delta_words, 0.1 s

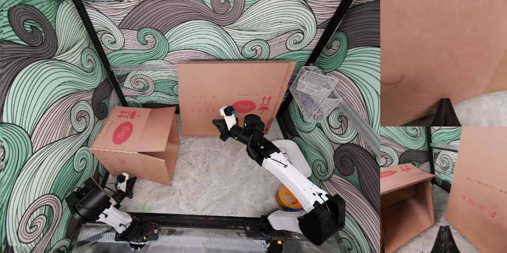R 99 559 486, -71 18 68, 69 1 72, 0. L -328 876 351, 44 24 86, 89 -2 -45, 0. Camera 911, -2 77 64, 100 2 0

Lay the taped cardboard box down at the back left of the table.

R right 46 down 11 near 8 tipaway 1 cw 6 L left 6 away 15 ccw 2 tipleft 1
